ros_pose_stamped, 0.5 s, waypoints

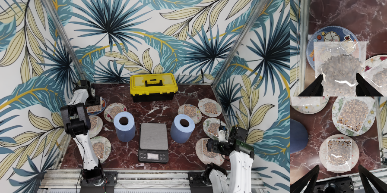R 147 -366 100, 33 -6 -94, -19 -98 0, 93. L 475 428 59, 29 5 -96, 17 -98 0, 60. Camera -97 54 880, 62 -1 -78, 0 -100 1
right_pose: {position: {x: 0.1465, y: -0.3657, z: 0.1002}, orientation: {x: 0.981, y: -0.094, z: 0.168, w: 0.016}}
right_gripper: {position: 0.0932}
left_pose: {position: {x: 0.4751, y: 0.4284, z: 0.0588}, orientation: {x: -0.985, y: -0.086, z: -0.146, w: 0.011}}
left_gripper: {position: 0.0596}

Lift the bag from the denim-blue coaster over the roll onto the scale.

right_gripper: {position: 0.0938}
left_pose: {position: {x: 0.3668, y: 0.2913, z: 0.2134}, orientation: {x: -0.986, y: -0.071, z: -0.147, w: -0.003}}
left_gripper: {position: 0.0450}
